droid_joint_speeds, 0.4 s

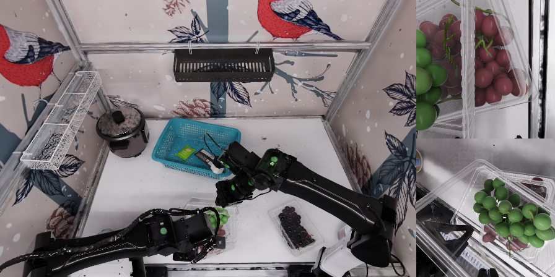R joints 56 92 93 -67 -17 36, 167 31 235, -2 50 -87, 38 -80 -47, 0. L joints -71 60 45 -58 -5 24, 83 111 115, 19 -23 -95, -98 6 -21, 34. Camera -118 61 885, 64 0 -77, -1 -100 -1

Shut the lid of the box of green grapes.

[0.16, -0.10, -0.35, 0.35, 0.07, 0.19, 1.00, -0.64, -0.41, 0.21, -0.63, -0.06, -0.54, 0.62]
